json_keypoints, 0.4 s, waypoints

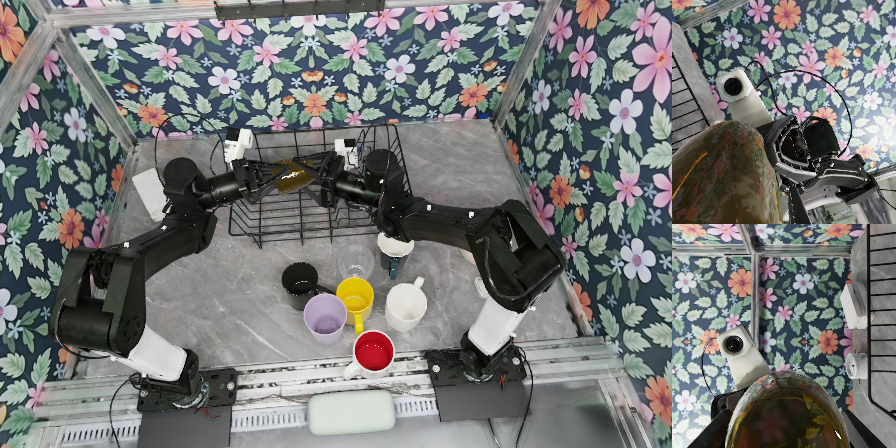R 364 37 263, 44 90 -2, 0 -2 -100, 66. L 344 68 294, 23 -97 7, -37 -2 93, 14. Camera -162 -8 885, 53 -3 -85, -8 -100 -2
{"right": {"points": [310.9, -71.2, 264.5, 363.6, 37.4, 305.9, 363.6, 35.9, 219.5]}, "left": {"points": [316.4, 184.1, 285.0, 337.3, 67.2, 309.7, 349.9, 67.8, 277.8]}}

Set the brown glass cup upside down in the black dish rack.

{"right": {"points": [313.2, -82.7, 263.0, 364.7, 26.2, 283.2, 364.7, 25.3, 238.2]}, "left": {"points": [309.9, 204.5, 285.8, 324.3, 87.1, 320.3, 345.5, 87.8, 268.3]}}
